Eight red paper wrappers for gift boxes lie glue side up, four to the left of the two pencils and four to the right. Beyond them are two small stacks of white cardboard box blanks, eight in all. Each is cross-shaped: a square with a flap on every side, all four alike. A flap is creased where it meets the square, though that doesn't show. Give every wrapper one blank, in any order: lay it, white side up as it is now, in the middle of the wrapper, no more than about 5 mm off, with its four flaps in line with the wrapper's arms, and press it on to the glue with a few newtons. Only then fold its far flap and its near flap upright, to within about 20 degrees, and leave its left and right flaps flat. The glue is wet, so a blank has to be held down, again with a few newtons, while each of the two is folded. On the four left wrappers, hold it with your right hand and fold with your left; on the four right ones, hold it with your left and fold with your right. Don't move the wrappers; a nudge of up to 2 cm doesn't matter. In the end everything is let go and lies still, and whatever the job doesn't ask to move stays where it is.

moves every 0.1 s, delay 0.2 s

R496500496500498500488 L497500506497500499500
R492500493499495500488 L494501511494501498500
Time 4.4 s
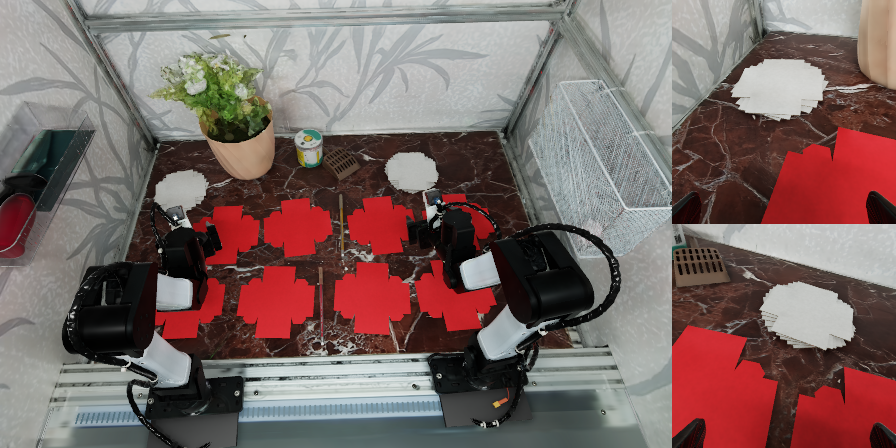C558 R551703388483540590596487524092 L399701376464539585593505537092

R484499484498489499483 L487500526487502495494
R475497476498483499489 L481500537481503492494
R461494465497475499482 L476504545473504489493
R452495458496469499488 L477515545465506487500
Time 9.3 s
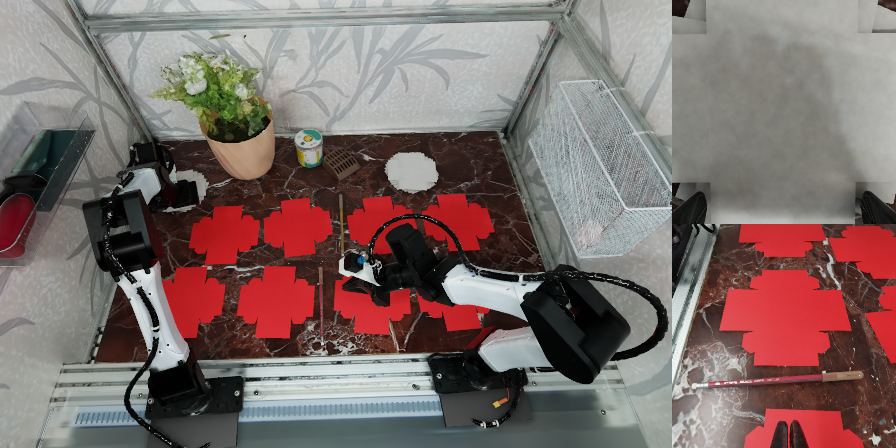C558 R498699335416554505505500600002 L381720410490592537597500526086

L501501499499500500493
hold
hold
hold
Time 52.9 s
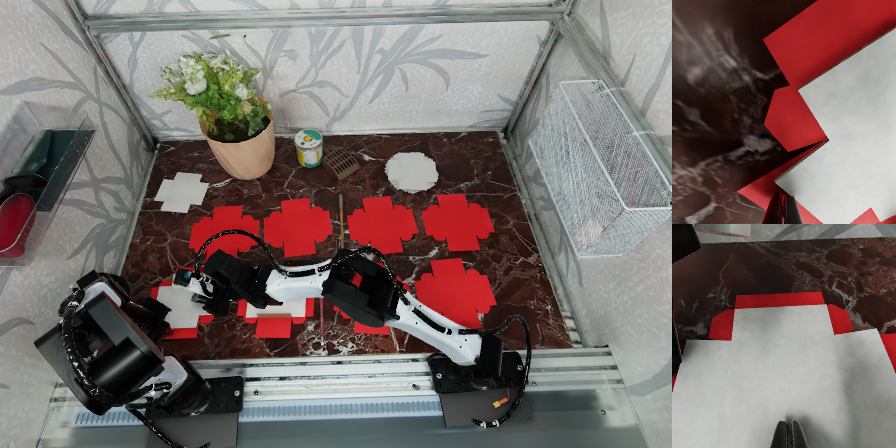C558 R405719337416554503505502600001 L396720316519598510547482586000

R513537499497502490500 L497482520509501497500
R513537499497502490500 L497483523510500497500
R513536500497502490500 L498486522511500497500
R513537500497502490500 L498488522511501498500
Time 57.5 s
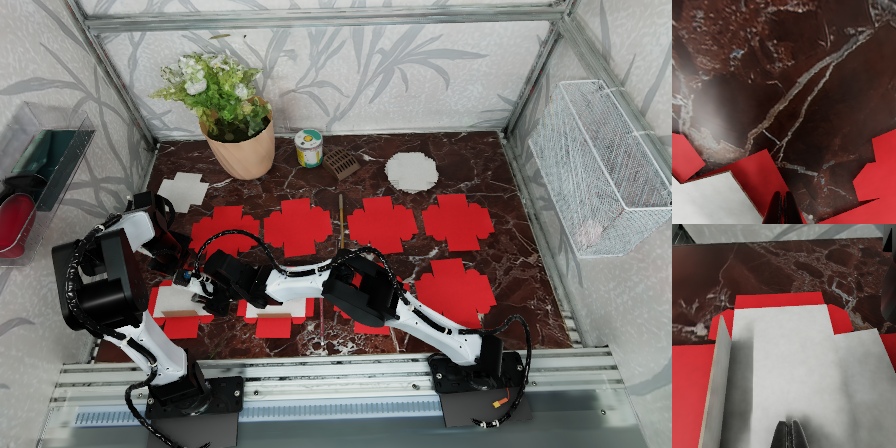C558 R405719337416554503505502600001 L395718358500599512533489594000

R513537498497501490500 L498509495498498501500
R513537498497501490500 L498509495498498501500
R513537498498501490500 L499509495
R513536498497501490500 L500507496
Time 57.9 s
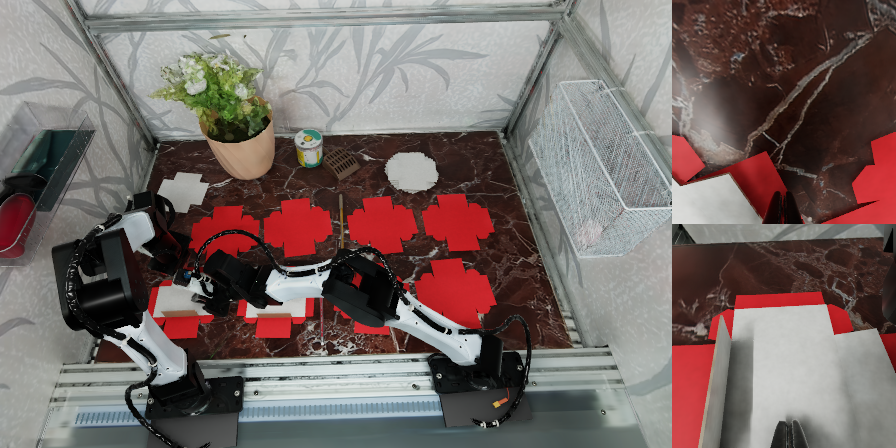C558 R405719337416554503505502600001 L395718358499599512532489594000

R513537498497501490500 L499505498
R513537498497501490500 L500503499
R513537498497501490500
R513537498497501490500
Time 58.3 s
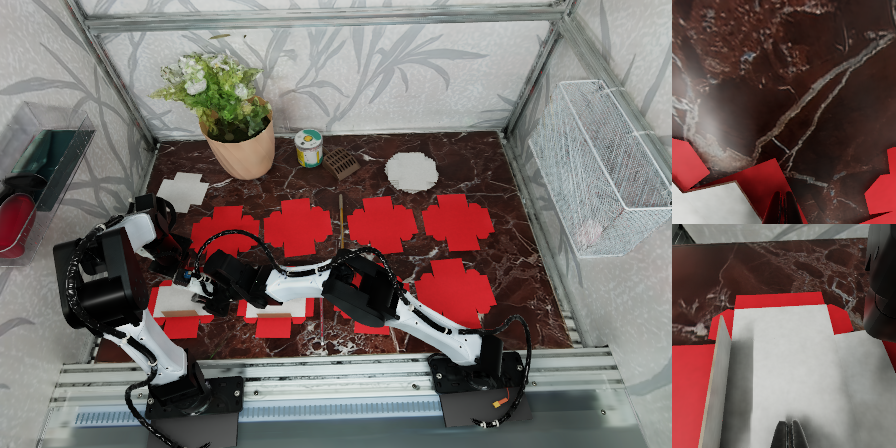C558 R405719337416554503505502600001 L395720358499599510531491595000

R513537498497501490500
R513537498497501490500 L500501493497500500500
R513537498497501490500 L501501487494499500500
R513537498498501490500 L501500486494499500500
R513537498497501490500 L501498486494500500500
R513537498497501490500 L501495488496500500500
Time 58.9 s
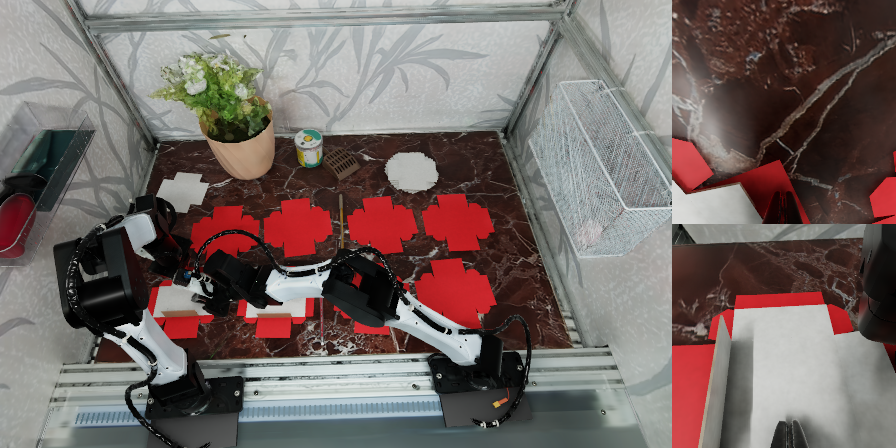C558 R405719337416554503505502600001 L395720357498600509531492595000

R513537498497501490500 L501491487496500500500
R513537498497501490500 L502487485496500501500
R513537498497501490500 L502484482496500501500
R513537498497501490500 L502482479494500501500
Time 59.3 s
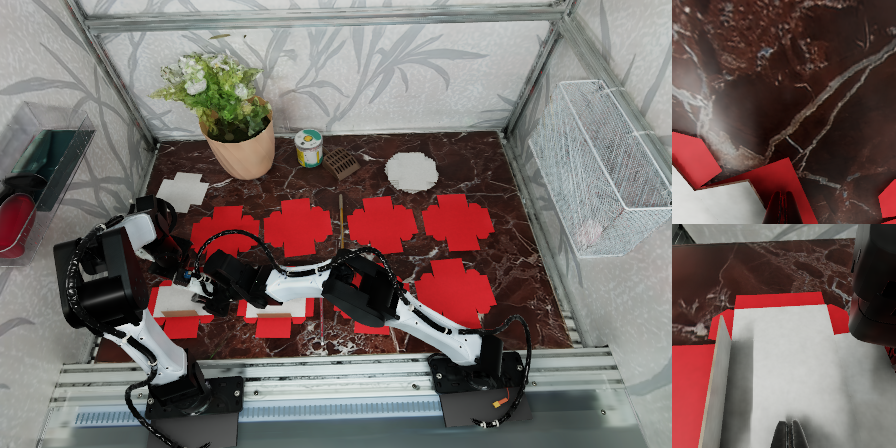C558 R405719337416554503505502600001 L395720356498600508530493595000

R512537498497501490500 L502484477493500501500
R513537498497501490500 L502487477493501501500
R513537498497501490500 L502488478493501501500
R513537498497501490500 L502490479493501501500
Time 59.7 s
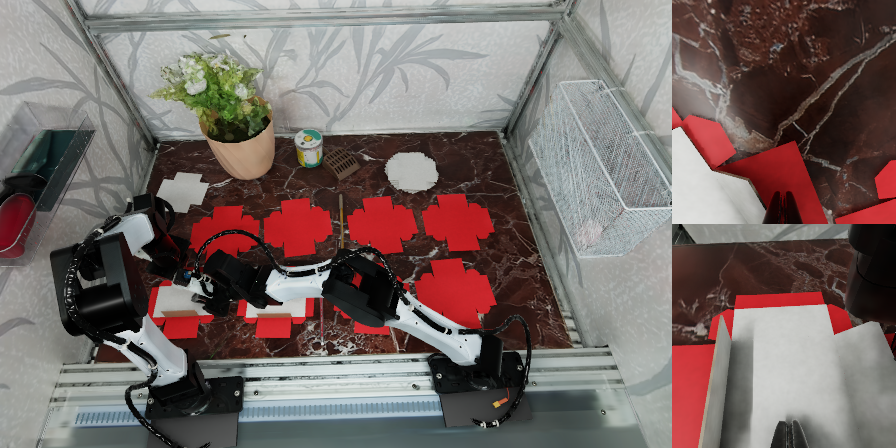C558 R405719337416554503505502600001 L395717354497600508530493595000

R513537498497501490500 L502491480493501501500
R513537498497501490500 L502493484495500500500
R513537498497501490500 L501494487496500500500
R513537498497501490500 L502494488496501500500
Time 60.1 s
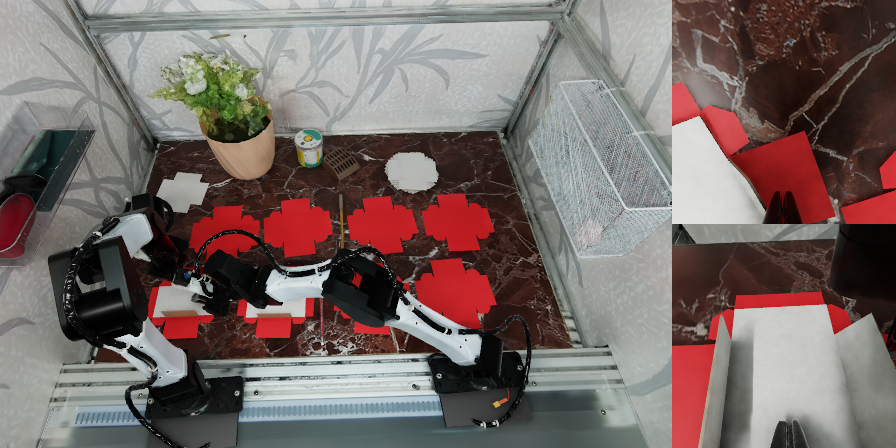C558 R405719337416554503505502600001 L395715353496600507530495595000

R512537498497501490500 L502495488496501500500
R512537497497501490500 L502495488496501500500
R512537497498501490500 L502494489497501500500
R513537498497501490500 L502494492
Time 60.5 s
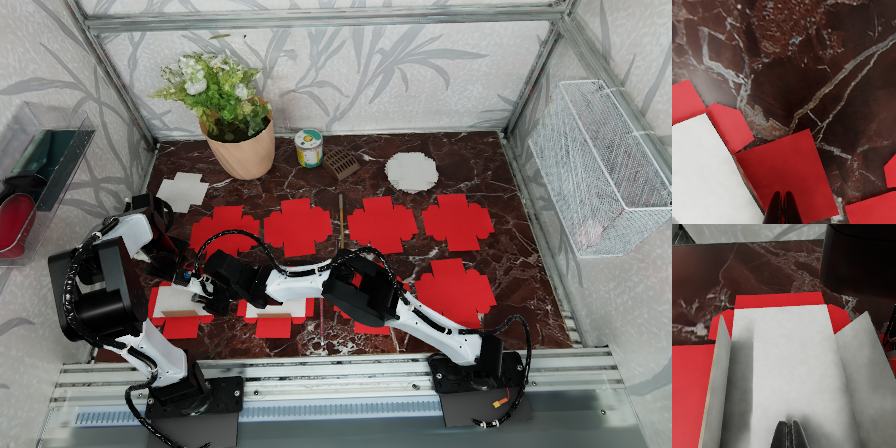C558 R405719337416554503505502600001 L395715352496600505530496595000

R513537499497502490500 L501494495
R513537499498502490500 L500495499
R513537499497501490500 L500497501
R513537500497502490500 L500498502
